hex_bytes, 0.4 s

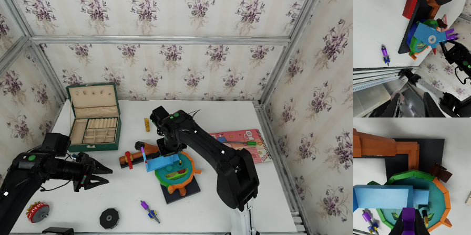R -13 732 436, -6 99 16, 94 0 35, 8. L -227 662 301, 77 62 15, 42 -68 60, 31. Camera 867, 1 76 65, 100 -2 0

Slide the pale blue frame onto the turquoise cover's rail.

8008008007EC7F8812FFF800800800800800800A70
